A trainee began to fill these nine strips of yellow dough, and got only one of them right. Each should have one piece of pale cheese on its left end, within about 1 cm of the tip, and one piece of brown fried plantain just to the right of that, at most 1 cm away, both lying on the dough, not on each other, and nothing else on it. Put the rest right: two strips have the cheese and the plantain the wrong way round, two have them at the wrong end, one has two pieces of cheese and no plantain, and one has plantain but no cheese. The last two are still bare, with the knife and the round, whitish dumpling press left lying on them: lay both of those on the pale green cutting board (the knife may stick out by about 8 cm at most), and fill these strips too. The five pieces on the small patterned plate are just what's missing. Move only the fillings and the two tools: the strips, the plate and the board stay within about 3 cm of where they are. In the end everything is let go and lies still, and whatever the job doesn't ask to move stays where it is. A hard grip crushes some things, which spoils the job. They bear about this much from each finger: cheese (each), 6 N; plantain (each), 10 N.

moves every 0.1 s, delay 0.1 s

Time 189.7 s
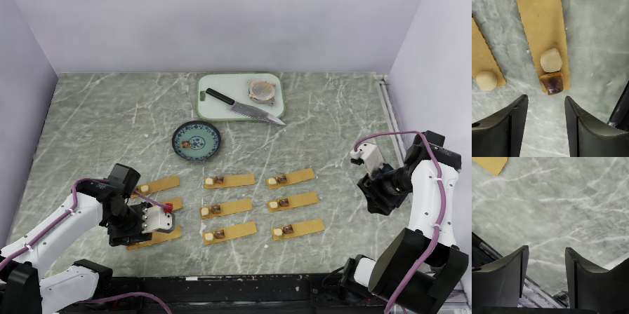C559 R592708344471593523566502575040 L440731329521598503510501400041

L502500496498499498500
L501500497
L501500497
L500500497
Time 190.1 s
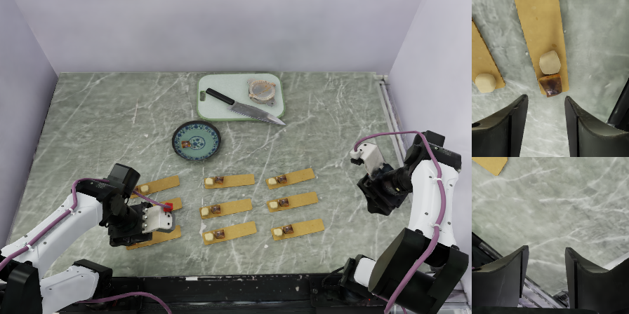C559 R592708344471593523566502575040 L440731329523597502510500401041

L500500498
hold
hold
L500501499500492500500
L500503498500485500500
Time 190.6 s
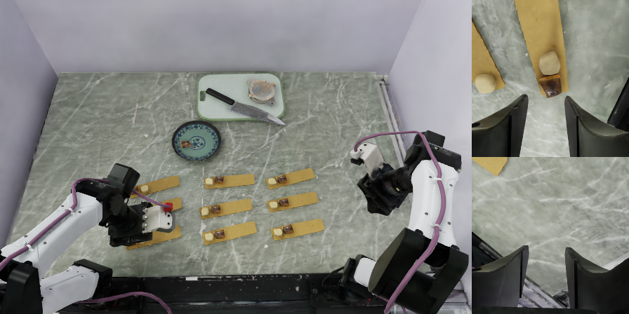C559 R592708344471593523566502575040 L440731329524597502511500401041

L500504498500478500500
L501503500501475500500
L501504504502480501500
L500506506503487501500
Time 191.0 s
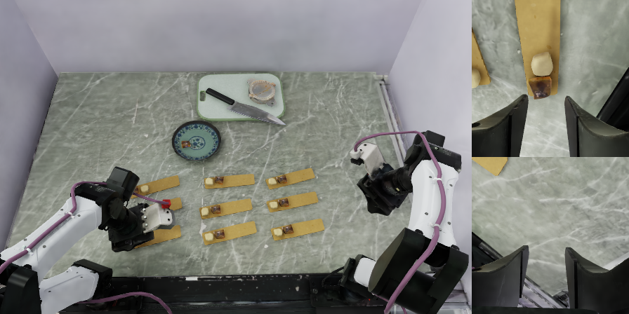C559 R592708344471593523566502575040 L441733326524597504531496405041

L499508507503493502500
L498509507504497502500
L498507508504498502500
L498504508504499503500
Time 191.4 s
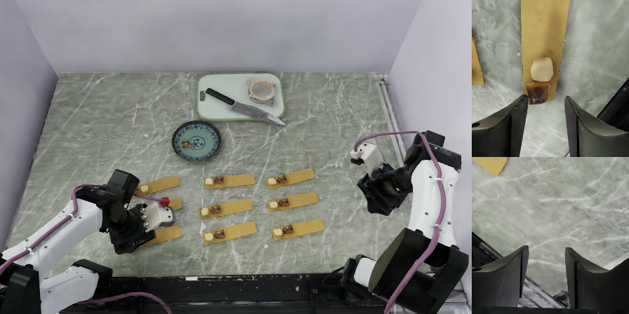C559 R592708344471593523566502575040 L441735326524597504536495407041

L498502509504499503500
L498501508504500503500
L498500507503500502500
L498500506503500502500
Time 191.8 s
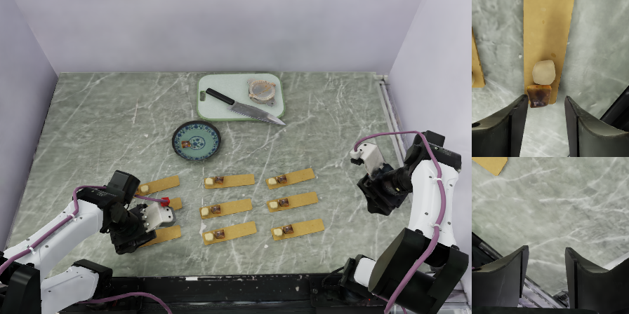C559 R592708344471593523566502575040 L441736327524597506537496407041

L498500505502500502500
L499500504
L499500503
hold
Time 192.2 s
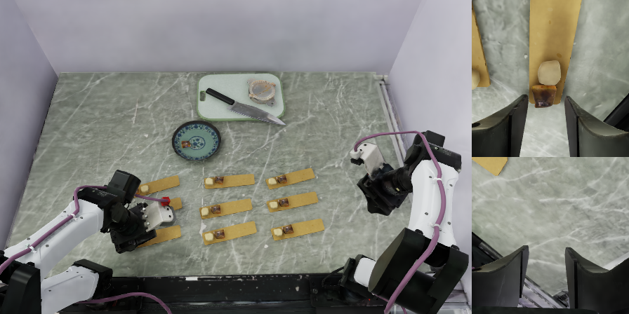C559 R592708344471593523566502575040 L440736328522597507536499407041

hold
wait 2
L501499501501500500495
L501499501501500500495
L501499501501500500495
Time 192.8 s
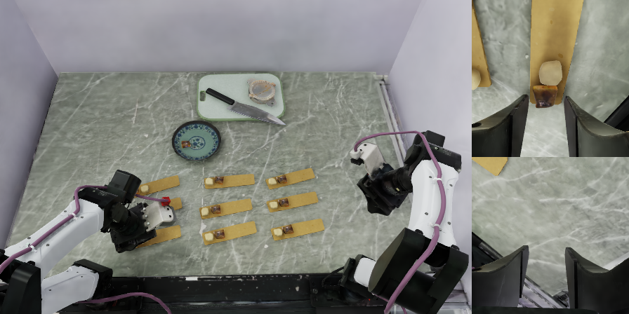C559 R592708344471593523566502575040 L440736328522597507536499407038

L501499500500500500495
L501499500500500500495
L501499501501500500495
L500499501501500500495
